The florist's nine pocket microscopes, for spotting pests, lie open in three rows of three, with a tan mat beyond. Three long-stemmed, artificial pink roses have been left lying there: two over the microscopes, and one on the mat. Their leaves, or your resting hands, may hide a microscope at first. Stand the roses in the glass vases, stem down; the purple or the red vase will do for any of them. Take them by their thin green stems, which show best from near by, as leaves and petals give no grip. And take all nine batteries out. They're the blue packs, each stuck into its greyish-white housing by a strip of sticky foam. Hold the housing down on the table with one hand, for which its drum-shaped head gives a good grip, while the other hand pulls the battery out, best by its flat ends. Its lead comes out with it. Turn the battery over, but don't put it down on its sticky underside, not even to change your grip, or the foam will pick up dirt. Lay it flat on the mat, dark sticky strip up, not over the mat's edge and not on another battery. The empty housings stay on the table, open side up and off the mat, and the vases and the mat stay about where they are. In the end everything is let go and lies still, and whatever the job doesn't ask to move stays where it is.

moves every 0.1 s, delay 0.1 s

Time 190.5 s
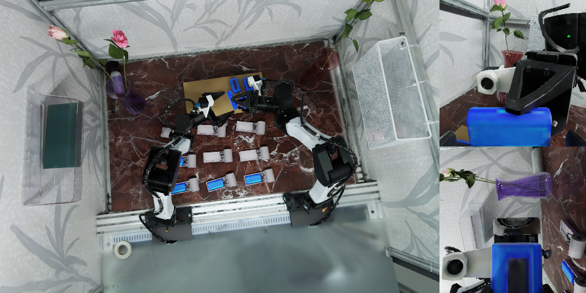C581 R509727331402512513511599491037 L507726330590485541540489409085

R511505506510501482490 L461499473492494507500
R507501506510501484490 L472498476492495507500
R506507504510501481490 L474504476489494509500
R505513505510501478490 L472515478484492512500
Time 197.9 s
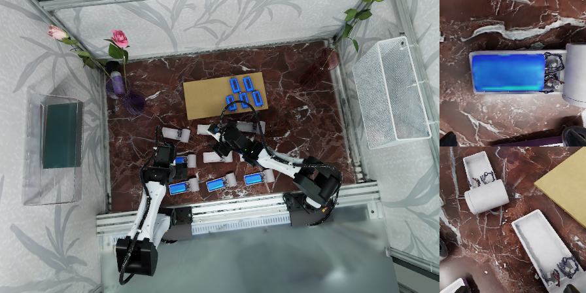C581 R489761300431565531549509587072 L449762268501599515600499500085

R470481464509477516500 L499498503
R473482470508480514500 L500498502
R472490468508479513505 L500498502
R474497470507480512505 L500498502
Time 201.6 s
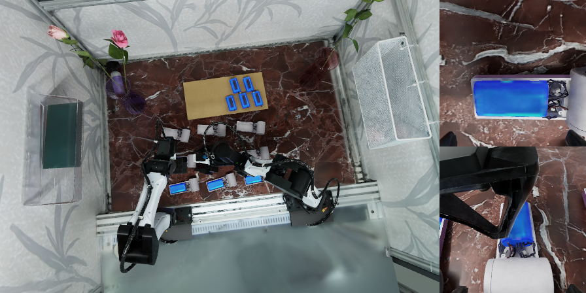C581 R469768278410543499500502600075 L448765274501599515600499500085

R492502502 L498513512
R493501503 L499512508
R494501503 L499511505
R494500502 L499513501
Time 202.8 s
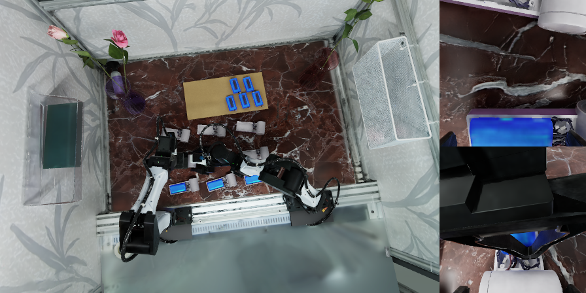C581 R466771278409542499500501600074 L448770280501598519600499500085

R499499501 L498509492497500500500
L499506495
L500503498
L500502498
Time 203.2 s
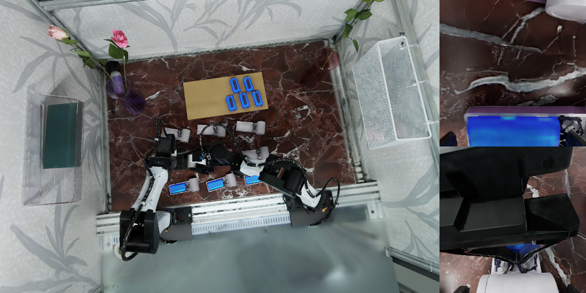C581 R465770278409541501501501600074 L448772278501599517600499500085

L500502498
R500501499500500500460 L500502498499500500469
R500501500500500499460 L500502498499500500469
R500501499500500499460 L498502498499500501483
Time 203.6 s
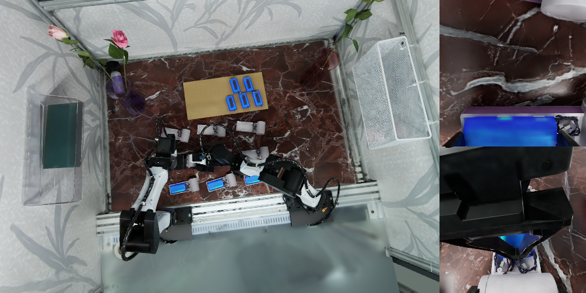C581 R465770278409541501501501600056 L449772278502599517600498500070

R500501500500500499460 L498501498499500502488
R500501500500500499460 L498501498499500502488
L498501498499500501488
L498495498
L498488498
L497479500
L496471500
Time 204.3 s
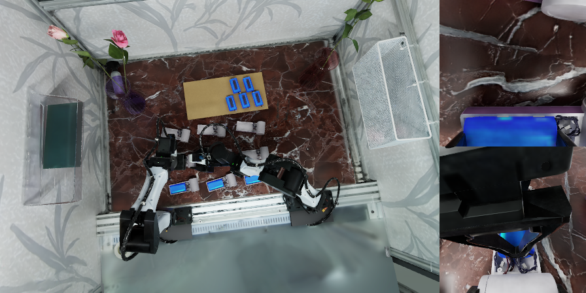C581 R465770278409541501501501600056 L448772278502599516600498500068

R502501501 L493457503
R504503503 L491446506504502499490
R505504502 L492454507504502499490
R503502501 L504458515509505495490
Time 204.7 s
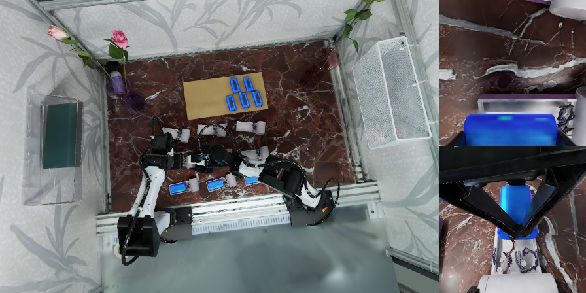C581 R464770277409542500501501600056 L445763278500599514600500501068

R503501501 L517462521513509491490
R503501501 L518467522513508491490
R503501501500500500519 L524465529517509488490
R503501501500500500519 L530465535520510486490
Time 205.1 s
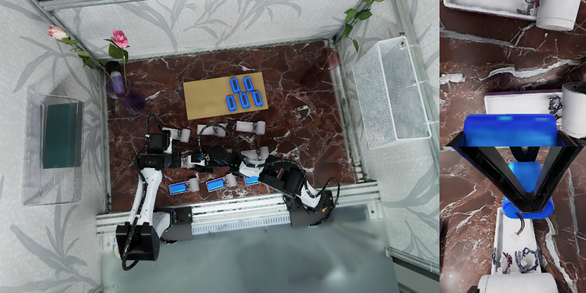C581 R464770277409542500501501600056 L446758279504598518600497496068

R510488501500500500517 L535463541523511484490
R516473500 L538459545526512483490
R512470499 L532461539523510486490
R513459504498500505500 L531460539523510486490
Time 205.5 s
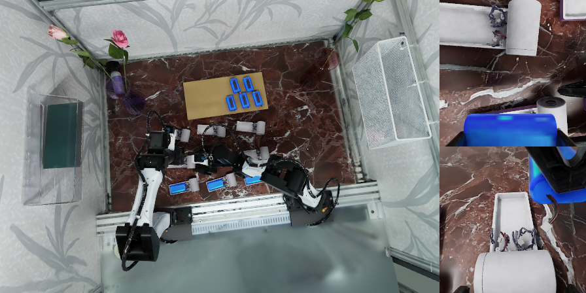C581 R469771278411545501502502600073 L452755286515595527599488488068

R516459507495500506500 L532458539523510486490
R519467506493500504500 L531459537522510487490
R521468511488501505500 L533458538523511487490
R521470514485501507500 L534457539524511486490
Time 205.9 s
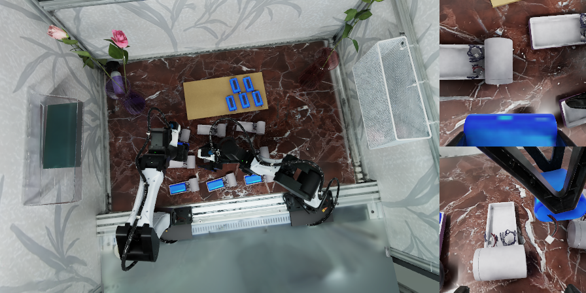C581 R475762282409542503506505600073 L458752292525590536596482481068

R521474513484501506500 L532458537523510486490
R522473515482501507500 L533458538523511486490
R523470514481501508500 L534459537522512485490
R520471510482500508500 L533461534521512486490
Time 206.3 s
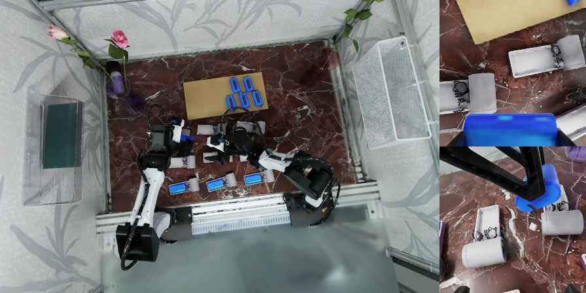C581 R483758289408540503511517598073 L462748298533583545594477473068

R521471513482501508500 L534459535522512486490
R522470513481500508500 L536456536524513486490
R520473510482499507500 L534457533522512486490
R522472512482500507500 L535456533523512486490
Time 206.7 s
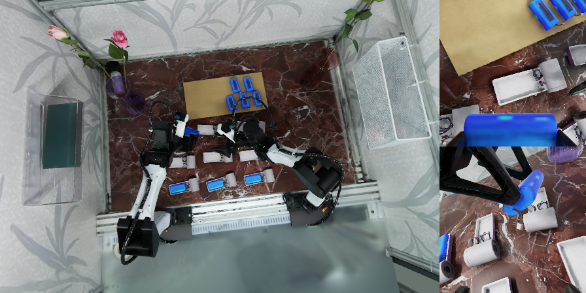C581 R491753296406535502515534593073 L468746304543575551590473465068

R522471512481500507500 L535453534524512485490
R519472510483500507500 L533454532523512486490
R521470514482500507500 L534453532523512485490
R522468515482500508500 L535450532524513484490
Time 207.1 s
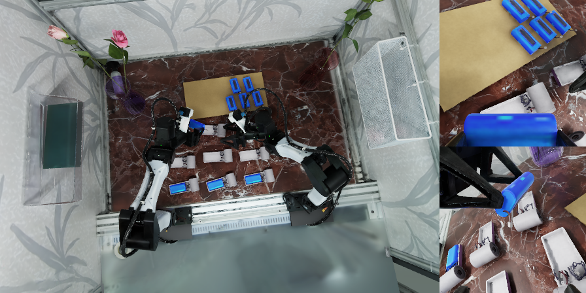C581 R501748304405531502519553583073 L475743312553564556584471454068

R518469514484500508500 L534450529523512485490
R519465517484500508500 L535447529524513484490
R519462518484500509500 L536444530525513484490
R517463516486499508500 L533445527524512485490
